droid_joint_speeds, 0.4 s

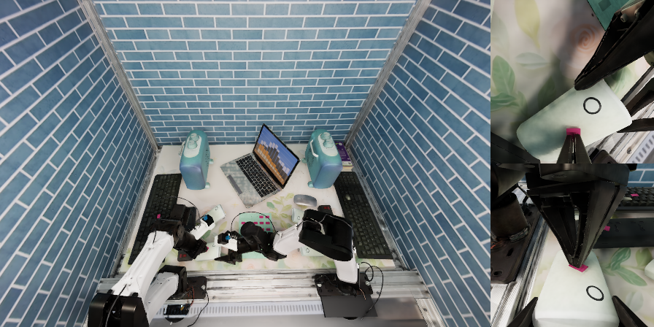R joints 68 116 46 45 -22 -10, 123 164 54, -2 92 -39, 100 3 1, 66. L joints -6 54 29 -60 26 30, 123 219 65, 2 -43 -90, -62 -72 33, 0. Camera -129 64 884, 64 -1 -77, -2 -100 0

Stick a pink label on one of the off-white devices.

[0.00, -0.01, -0.01, 0.00, 0.01, 0.00, 0.38, -0.02, -0.01, -0.03, 0.04, 0.00, -0.03, 1.00]
